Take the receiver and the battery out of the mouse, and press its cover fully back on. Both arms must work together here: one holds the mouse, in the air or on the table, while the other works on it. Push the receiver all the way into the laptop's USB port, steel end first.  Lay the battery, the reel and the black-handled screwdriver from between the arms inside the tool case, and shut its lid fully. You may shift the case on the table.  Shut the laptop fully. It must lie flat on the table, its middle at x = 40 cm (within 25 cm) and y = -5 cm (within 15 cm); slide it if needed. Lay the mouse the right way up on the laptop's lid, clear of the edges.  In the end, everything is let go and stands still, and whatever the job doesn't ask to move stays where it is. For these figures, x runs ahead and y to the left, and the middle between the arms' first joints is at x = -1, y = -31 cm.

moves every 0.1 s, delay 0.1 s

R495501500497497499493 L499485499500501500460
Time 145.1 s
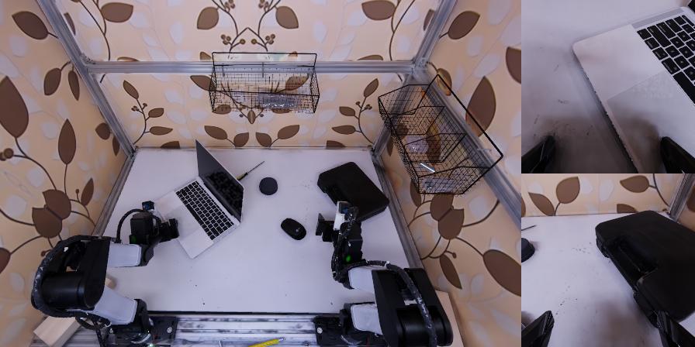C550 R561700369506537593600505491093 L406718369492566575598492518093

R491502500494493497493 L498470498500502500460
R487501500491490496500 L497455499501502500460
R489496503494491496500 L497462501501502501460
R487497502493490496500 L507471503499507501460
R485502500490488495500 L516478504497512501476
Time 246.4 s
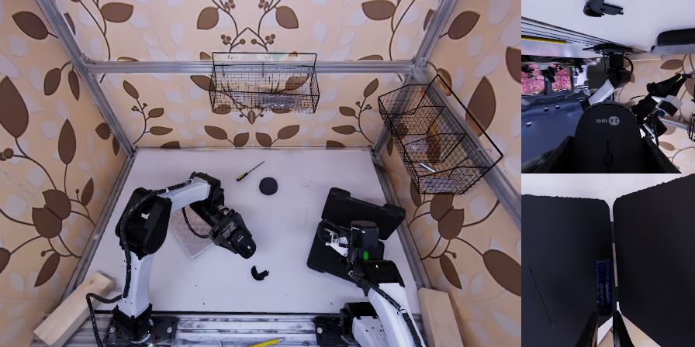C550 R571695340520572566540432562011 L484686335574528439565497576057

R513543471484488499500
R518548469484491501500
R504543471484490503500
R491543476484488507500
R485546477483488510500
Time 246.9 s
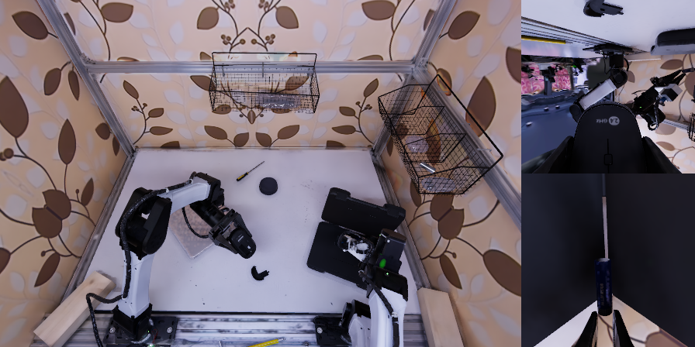C550 R584697339527568569531426560011 L484686335574528439565497576057

R487549474481491511500
R486548473481493512500
R482543474483493512500
R479543473484494513500
R477544472484495513500
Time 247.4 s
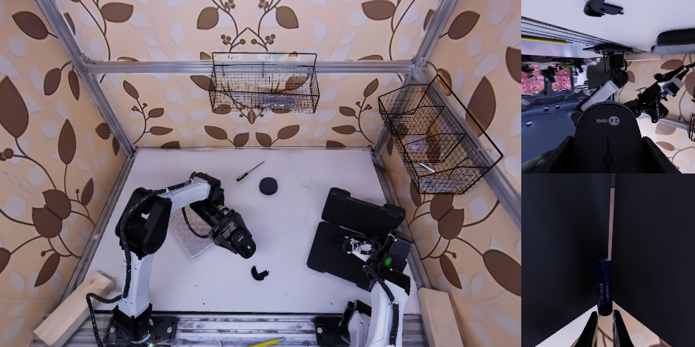C550 R588701341524569569526427563011 L484686335574528439565497576057

R475546471483496513500
R475547470483497514500
R476543470483498514514
R476540470483498514510
R476538470482498514500
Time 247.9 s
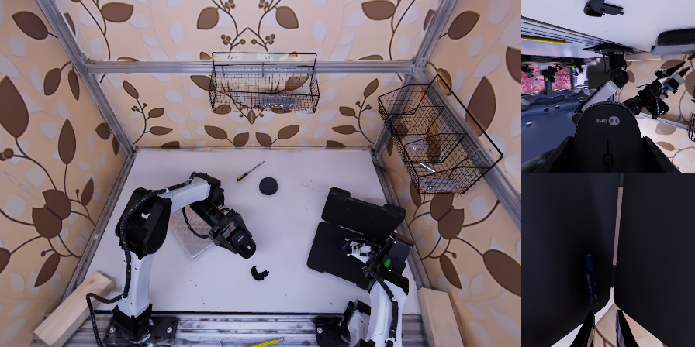C550 R588704341523568570525427563019 L484686335574528439565497576057

R475539468482498514500
R475539468482498514500
R476537468482498513500
R478533470483499512500
R482526474485499510500
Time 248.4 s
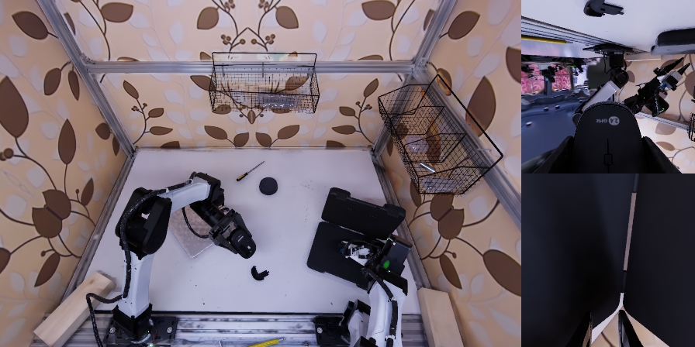C550 R586708340519571568527430566021 L484686335574528439565497576057

R485522477487500509500
R487519480488500508500
R489516483490500506500
R491513485492500505500
R493509489494500504500
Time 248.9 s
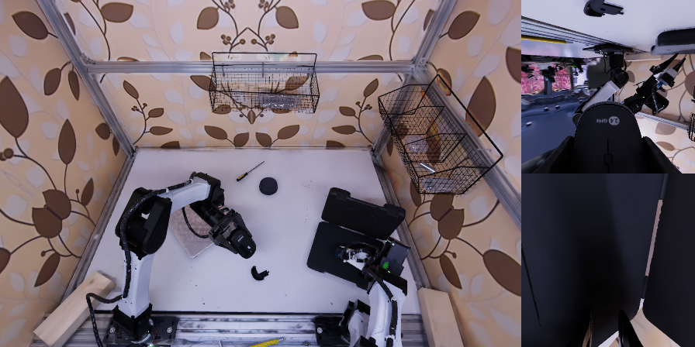C550 R583712336515577562530436571021 L484686335574528439565497576057

R495507492495500503500
R497504495497500502500
R499501498
hold
R501499501
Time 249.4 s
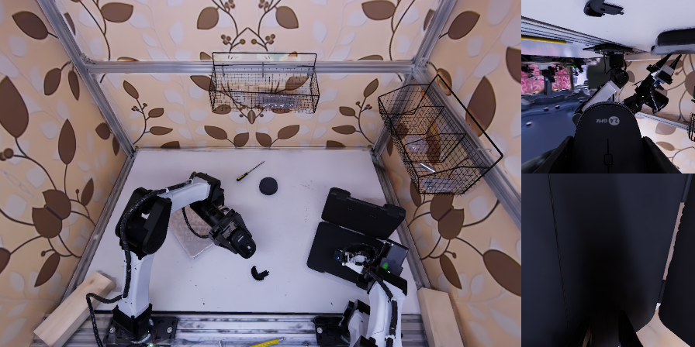C550 R582714333512581558532442575021 L484686335574528439565497576057

R501498502
R501498502
R501498502
R501498502
R501498502
R501498502
R501498502
R493485500502501498500
R486473499502502496500
R474468496497503499500
R470473491490507505500
R478489486486510507500
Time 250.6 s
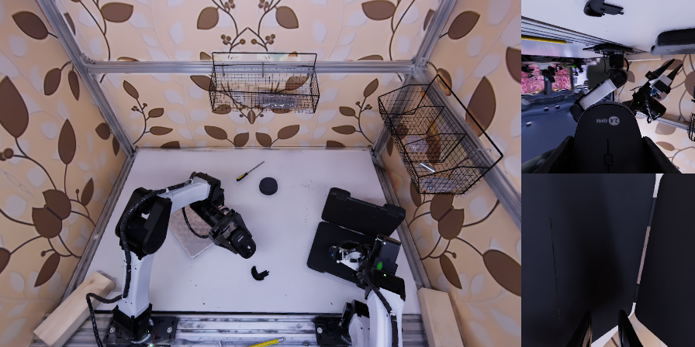C550 R575705335511577563526437573021 L484686335574528439565497576057

R479498481481513509500
R475501480477513511500
R467496483476512513500
R464494484476512514500
R464493483476513514500
